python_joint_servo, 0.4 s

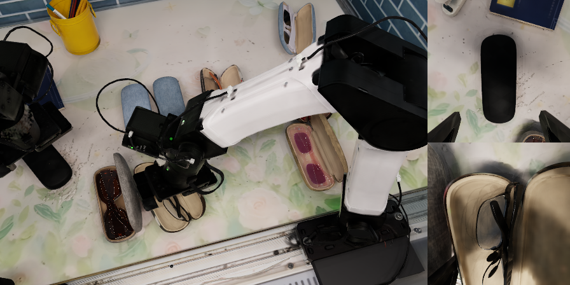R joints 62 100 55 -29 -5 47, 151 9 26, 3 30 -95, 26 -92 -28, 89. L joints -23 84 56 -50 -15 -52, 276 231 99, 28 16 -94, 50 -87 0, 88. Camera -143 -11 694, 50 -12 -86, -25 -97 -1
right.servo_j([1.077, 1.752, 0.962, -0.501, -0.085, 0.825])
right.gripper.move(0.089)
left.servo_j([-0.410, 1.464, 0.972, -0.875, -0.266, -0.910])
left.gripper.move(0.088)

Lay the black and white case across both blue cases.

right.servo_j([1.076, 1.759, 0.975, -0.522, -0.056, 0.825])
left.gripper.move(0.089)
